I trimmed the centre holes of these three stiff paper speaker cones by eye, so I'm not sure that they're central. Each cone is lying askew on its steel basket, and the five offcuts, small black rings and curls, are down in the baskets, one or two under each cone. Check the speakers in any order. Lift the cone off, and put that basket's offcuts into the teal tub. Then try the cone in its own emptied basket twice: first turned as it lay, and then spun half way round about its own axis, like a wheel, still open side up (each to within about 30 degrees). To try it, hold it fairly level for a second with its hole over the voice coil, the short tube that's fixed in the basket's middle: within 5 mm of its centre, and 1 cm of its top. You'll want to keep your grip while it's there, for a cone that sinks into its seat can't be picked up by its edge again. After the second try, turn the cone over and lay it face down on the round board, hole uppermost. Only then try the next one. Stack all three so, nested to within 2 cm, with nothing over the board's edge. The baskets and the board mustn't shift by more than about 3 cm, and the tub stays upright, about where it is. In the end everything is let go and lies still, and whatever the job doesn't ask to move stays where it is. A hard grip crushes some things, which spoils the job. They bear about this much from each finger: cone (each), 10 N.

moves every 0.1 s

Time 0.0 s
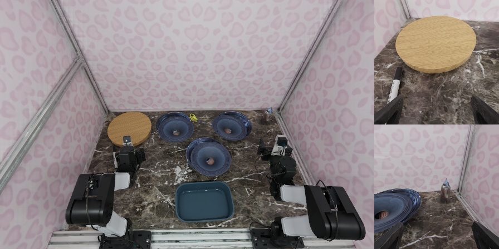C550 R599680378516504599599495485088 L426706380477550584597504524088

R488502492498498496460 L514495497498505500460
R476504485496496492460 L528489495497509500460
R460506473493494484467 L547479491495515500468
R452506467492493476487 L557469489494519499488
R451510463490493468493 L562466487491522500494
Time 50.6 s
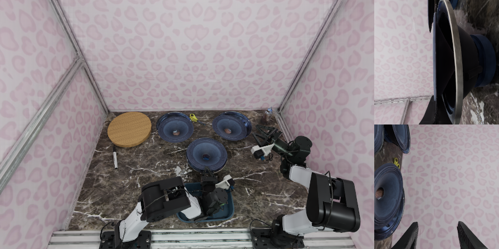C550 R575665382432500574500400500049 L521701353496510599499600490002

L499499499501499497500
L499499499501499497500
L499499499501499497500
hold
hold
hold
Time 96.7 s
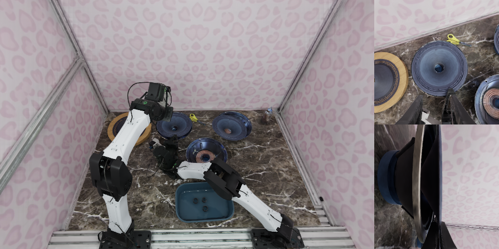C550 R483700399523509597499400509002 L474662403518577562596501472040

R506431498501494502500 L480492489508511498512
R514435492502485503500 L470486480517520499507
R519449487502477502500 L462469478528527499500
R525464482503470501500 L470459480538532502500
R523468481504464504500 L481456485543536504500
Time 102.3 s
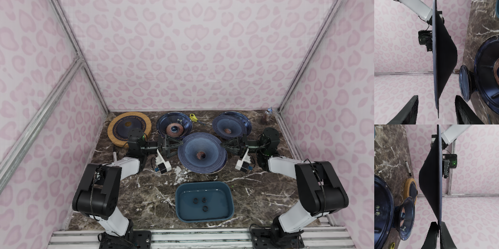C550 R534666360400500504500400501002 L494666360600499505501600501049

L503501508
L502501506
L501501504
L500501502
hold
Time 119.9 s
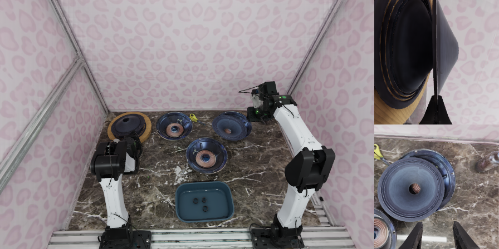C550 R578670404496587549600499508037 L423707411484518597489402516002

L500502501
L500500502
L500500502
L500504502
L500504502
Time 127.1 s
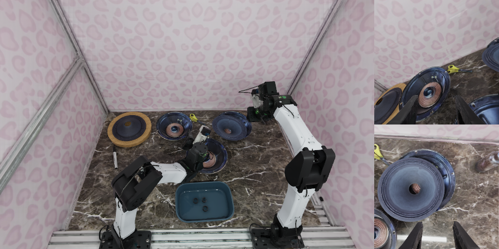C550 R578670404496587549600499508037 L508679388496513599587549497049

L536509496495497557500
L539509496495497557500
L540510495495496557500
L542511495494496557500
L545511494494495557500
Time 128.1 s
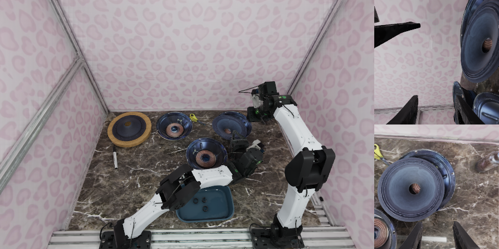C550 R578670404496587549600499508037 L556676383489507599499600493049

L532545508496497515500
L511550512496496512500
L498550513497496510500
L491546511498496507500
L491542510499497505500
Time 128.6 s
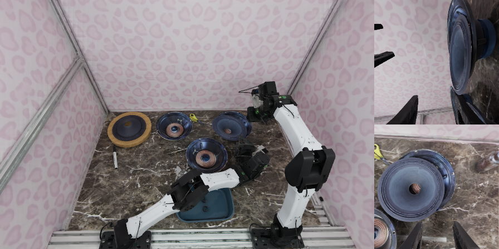C550 R578670404496587549600499508037 L562688384489508599490599491049

L492543509499497503500
L493545507499497503500
L495538505499498503500
L495529504499498503500
L495522504
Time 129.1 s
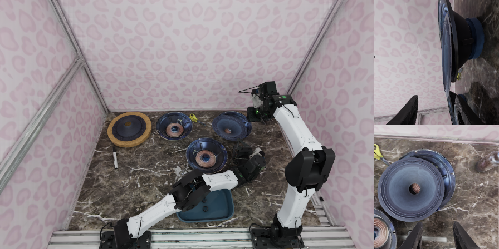C550 R578670404496587549600499508037 L562695385488508599489599490049

L495519504
L495520504
L495520504499498502500
L495518503499498502500
L496513502
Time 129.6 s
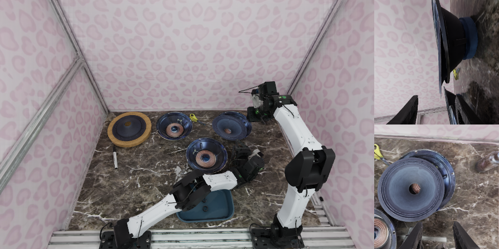C550 R578670404496587549600499508037 L561699386487509599487599489049

L497505501
hold
L499497499
L499498499
L500498500
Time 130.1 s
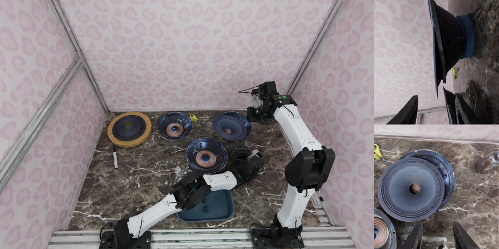C550 R578670404496587549600499508037 L560700386486509599487598489049

L500498500
L500498500
hold
L501498500
hold
L501498500
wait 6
L499498508
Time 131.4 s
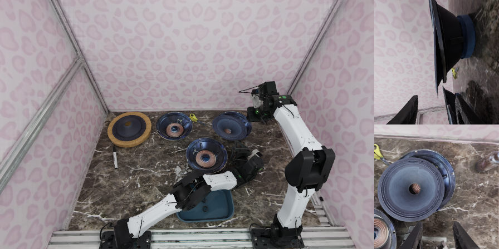C550 R578670404496587549600499508037 L560700386486509599488599489049

L498499514
L498501514
L497507515
L499512512498502504500
L501512510498503505500
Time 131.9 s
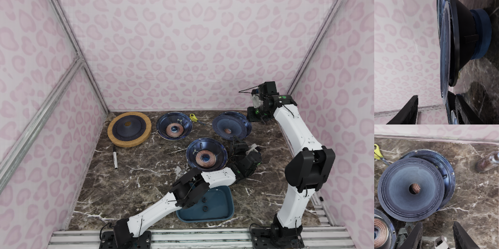C550 R578670404496587549600499508037 L558698391483508598491599491049

L503510508498503505500
L503509508498503504500
L503508509499503504500
L502509509498503504500
L501510509498503504500
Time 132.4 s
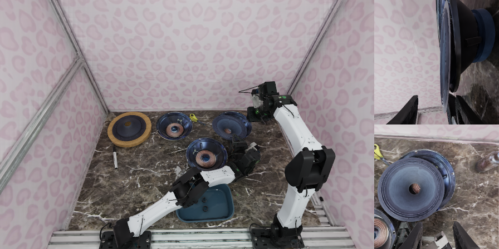C550 R578670404496587549600499508037 L558698394483508598491599491049

L502509506498503504500
L503508503498503504500
L504508502498503504500
L504509501498503504500
L504509501498503504500
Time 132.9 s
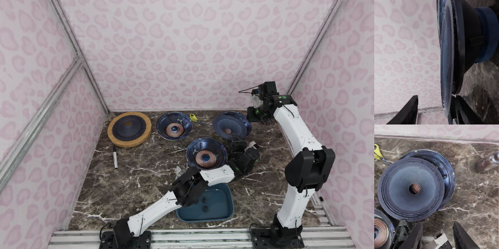C550 R578670404496587549600499508037 L558698396483508598491599491049

L504510501498503504500
L503509500498503504500
L502506500499502503500
hold
hold
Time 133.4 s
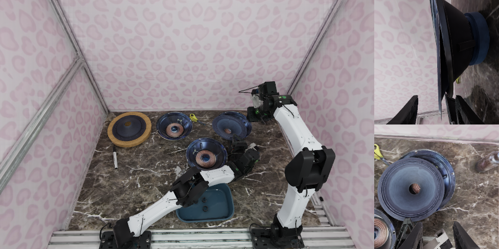C550 R578670404496587549600499508037 L559700396486509599487599489049

hold
hold
L499501500500499499460
L499501500500499499460
L499501500500499499474
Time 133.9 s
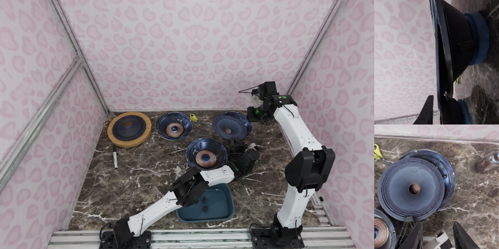C550 R578670404496587549600499508037 L559700396486509599487599489008

L499501500500500499495
hold
hold
hold
hold
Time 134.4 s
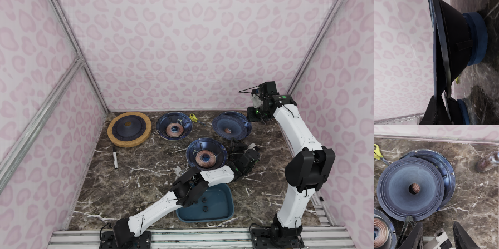C550 R578670404496587549600499508037 L559700396486509599487599489002

hold
L500498500
L501493497
L503488495
L503475492
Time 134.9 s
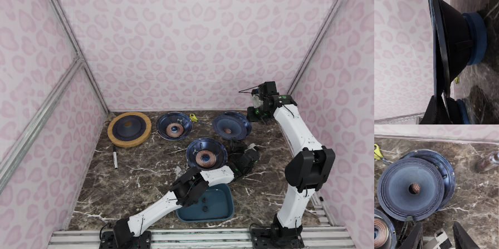C550 R578670404496587549600499508037 L559701396486509599488599489002

L502462491
L501449491
L501436489
L502440489502500498500
L502451491503499497500
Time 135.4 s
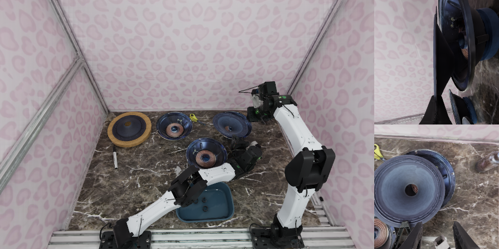C550 R578670404496587549600499508037 L559692394487510599486598488002

L501465493502499497500
L500475494
L500475494
L500474494502499498500
L501473495502499497500
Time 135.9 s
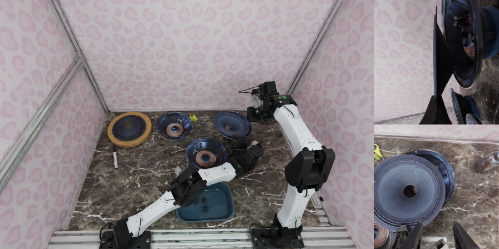C550 R578670404496587549600499508037 L559690393486510599485598488002

L501475496502500497500
L500482499
L500492501
hold
L500505501
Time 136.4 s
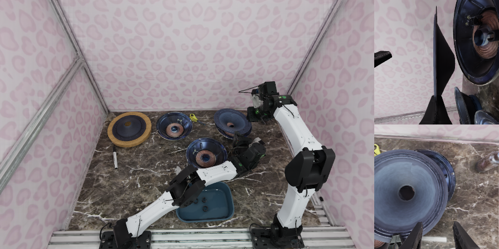C550 R578670404496587549600499508037 L559683392486509599488599490002

L500506501
L500505501
L500505501
L500505501
L500505501
L500505501
L500505501
L500505501
L500505501
L500505501
L501505500
L501505500
L501505500
L490500503500502499500
L479496505501505498500
L469488504501507497500
L464462507504508491500
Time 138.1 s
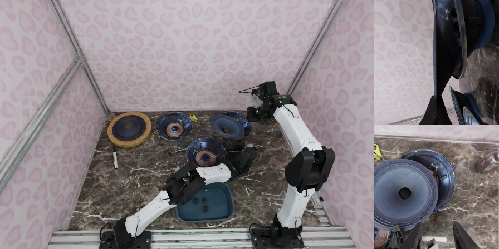C550 R578670404496587549600499508037 L552693392489513599480597485002

L462441509507509485500
L462438507508510483500
L458450505507510486500
L456463505505510488500
L453474505504509491500
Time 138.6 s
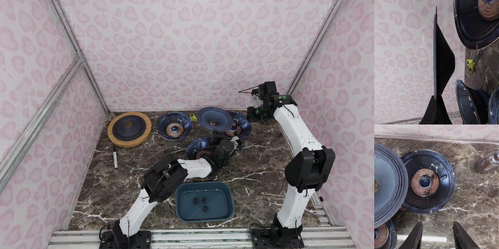C550 R578670404496587549600499508037 L531682395497511599489599489002

L452477505504509492500
R491516510499498500500 L451477505505508492500
R482532519499496500500 L451476504506508492500
R475547527498495500500 L451475504506508492500
R472561532496495499500 L451476503506508492500
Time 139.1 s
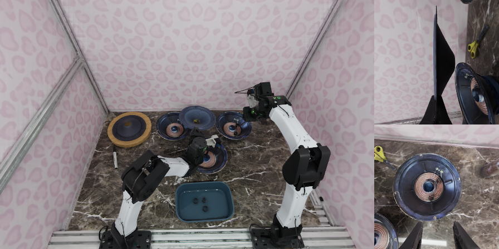C550 R573675408494586550599499512037 L507682398502511599492599489002

R473568532495495499500 L451476503506508493500
R474566532496495500500 L452478503506508493500
R482544524498496500500 L453479503506508494500
R490523516 L453481503505509494500
R496506511 L473481500505508495500
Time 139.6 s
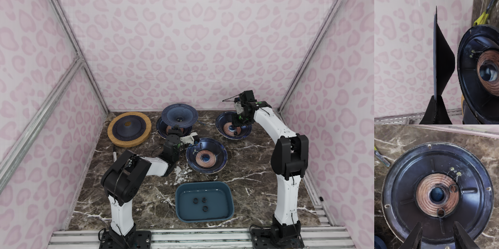C550 R566693415493589545599499516037 L483682402504510599496599490002

R498500509 L492481497505508496500
R498503506 L508482495505507496500
R498506504 L510484494504506497500
R499507503 L507485495504504497500
R499507503 L506485495503503498500
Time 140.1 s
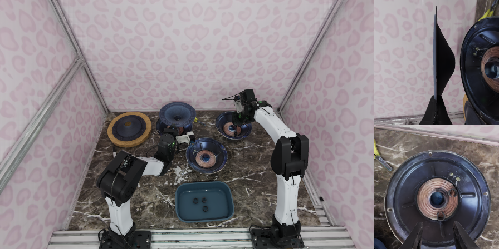C550 R566692417493588547599499517037 L481680402509508599498600492002

R499507501 L505487496503502498500
R499505500 L503491497502501498500
L500498499
L499502500
L499502500
